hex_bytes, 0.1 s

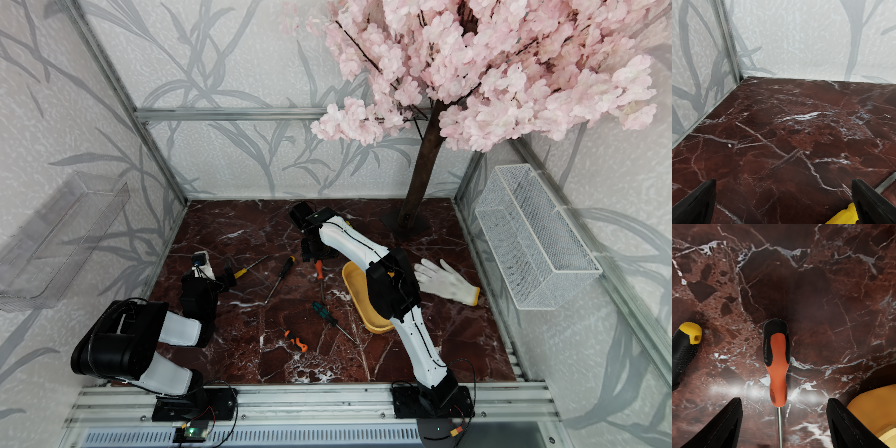R -54 798 528, -2 97 25, 99 -1 12, 60. L -392 784 482, -23 23 95, 97 3 23, 95. Camera 884, 0 77 64, 100 0 0

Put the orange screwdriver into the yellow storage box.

7FE7FC8078008008005F7800800800800800800000
